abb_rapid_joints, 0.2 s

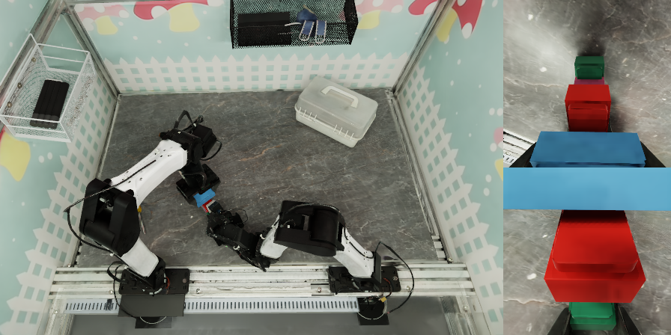R joints 76 126 49 52 34 15, 203 141 13, 72 60 -36, 64 -77 1, 31. L joints -27 94 72 -72 8 -66, 229 164 104, -12 -8 -99, 64 -77 -1, 63. Camera -165 4 948, 50 1 -86, -1 -100 -2
T_ROB_R: MoveAbsJ [76.4,126.3,48.7,52.5,34.1,14.5], vmax, fine, tool0;
T_ROB_R: g_MoveTo 30.7;
T_ROB_L: MoveAbsJ [-27.2,93.9,72.1,-72.1,7.8,-65.6], vmax, fine, tool0;
T_ROB_L: g_MoveTo 62.7;

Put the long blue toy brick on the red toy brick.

T_ROB_R: g_MoveTo 0.0;
T_ROB_L: MoveAbsJ [-27.4,93.4,70.4,-70.6,7.8,-65.6], vmax, fine, tool0;
T_ROB_L: g_MoveTo 21.4;
